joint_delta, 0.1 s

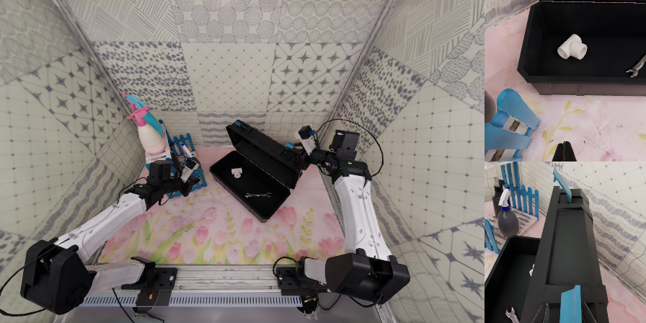R joints -12 79 83 -38 -53 -37, 381 -249 357, 66 67 -34, 74 -65 14, 22. L joints -15 76 53 -17 21 19, 351 145 181, 58 -55 -60, -69 -72 0, 0. Camera -47 -60 802, 64 -1 -77, 0 -100 0

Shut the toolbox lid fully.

R500500500501501501478
